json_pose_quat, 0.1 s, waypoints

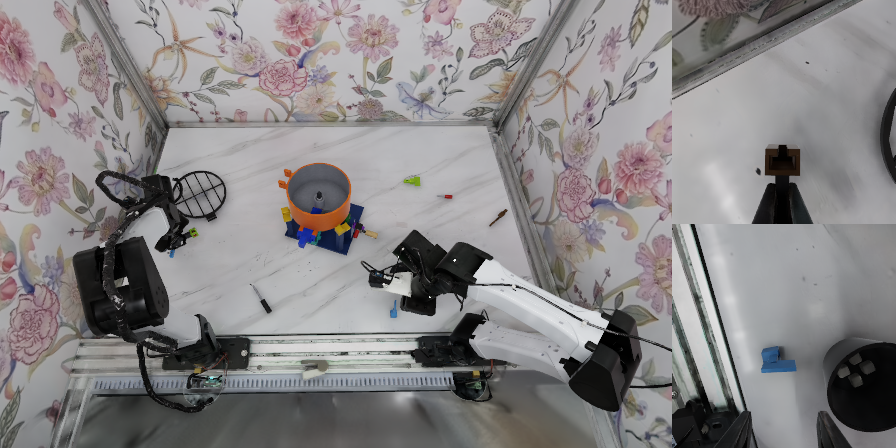R 102 -167 95, 5 21 -98, 98 -20 1, 41. L 292 450 65, 24 43 -87, 87 -49 0, 8. Camera -159 4 903, 50 -1 -87, -1 -100 0
{"right": {"position": [0.102, -0.167, 0.095], "rotation": [0.065, -0.770, -0.628, -0.087], "gripper": 0.041}, "left": {"position": [0.292, 0.450, 0.065], "rotation": [0.129, -0.835, -0.487, -0.222], "gripper": 0.008}}

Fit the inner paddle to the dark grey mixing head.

{"right": {"position": [0.097, -0.158, 0.083], "rotation": [0.080, -0.745, -0.656, -0.096], "gripper": 0.042}, "left": {"rotation": [0.129, -0.835, -0.488, -0.221], "gripper": 0.000}}
